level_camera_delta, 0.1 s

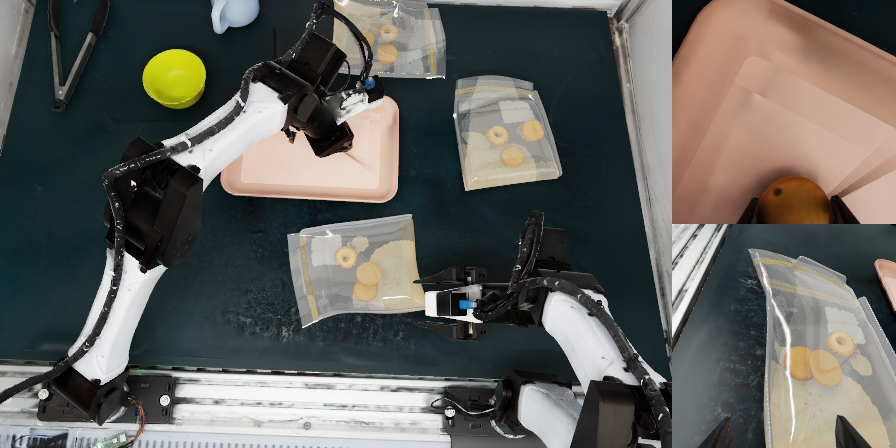R 136 845 169, -87 48 11, 0 -21 98, 56. L 12 892 473, 41 90 15, 43 -4 -90, 39. Camera 918, 0 94 33, 100 0 0

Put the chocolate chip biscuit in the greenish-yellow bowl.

R500500500500500500501 L499460517508498493496
